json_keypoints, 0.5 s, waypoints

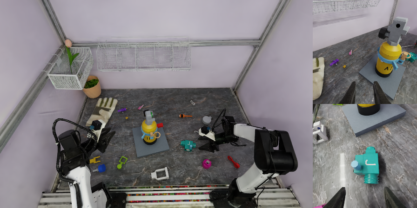R 263 -191 65, 5 78 -62, 97 -18 -14, 61. L 256 273 229, 76 -58 -30, -61 -79 -1, 25. Camera -110 67 878, 63 -2 -77, -2 -100 0
{"right": {"points": [256.5, -285.3, 139.9, 223.7, -184.2, 71.1, 302.1, -198.5, 59.8]}, "left": {"points": [164.4, 342.4, 264.4, 242.1, 255.2, 228.8, 269.4, 291.0, 229.1]}}

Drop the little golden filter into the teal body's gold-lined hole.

{"right": {"points": [248.0, -297.4, 114.7, 228.9, -187.1, 55.7, 307.9, -202.7, 55.9]}, "left": {"points": [165.1, 342.8, 265.6, 242.0, 255.1, 229.9, 269.4, 290.3, 230.0]}}
